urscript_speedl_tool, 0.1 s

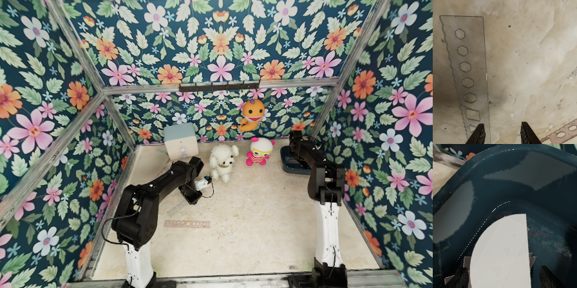R 483 798 614, 60 76 25, 41 -2 -91, 66. L -137 785 376, -1 100 -2, 66 -1 -75, 35. Camera 824, -2 73 69, 100 3 0

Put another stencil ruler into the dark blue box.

speedl(in_tool([0.000, 0.000, 0.000, 0.00, 0.00, 0.00]), a=5) # right
rq_move(71) # right
speedl(in_tool([-0.023, -0.042, 0.010, 0.02, -0.01, -0.01]), a=5) # left
rq_move(120) # left
